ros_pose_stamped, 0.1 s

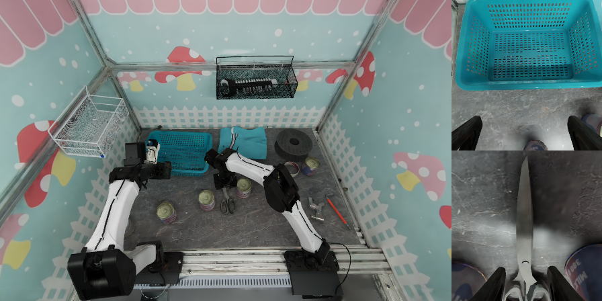R 311 35 38, -1 0 -100, 16 -99 0, 41. L 317 313 209, 62 -6 -79, -9 -100 0, 93. Camera -118 42 881, 62 -1 -79, -1 -100 1
right_pose: {position: {x: 0.3113, y: 0.0349, z: 0.0384}, orientation: {x: 0.997, y: 0.081, z: -0.007, w: 0.002}}
right_gripper: {position: 0.0410}
left_pose: {position: {x: 0.3170, y: 0.3133, z: 0.2089}, orientation: {x: 0.944, y: -0.043, z: 0.327, w: 0.015}}
left_gripper: {position: 0.0929}

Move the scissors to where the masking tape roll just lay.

right_pose: {position: {x: 0.3120, y: 0.0366, z: 0.0254}, orientation: {x: 0.996, y: 0.085, z: -0.002, w: 0.000}}
right_gripper: {position: 0.0425}
left_pose: {position: {x: 0.3170, y: 0.3135, z: 0.2089}, orientation: {x: 0.944, y: -0.043, z: 0.327, w: 0.015}}
left_gripper: {position: 0.0934}
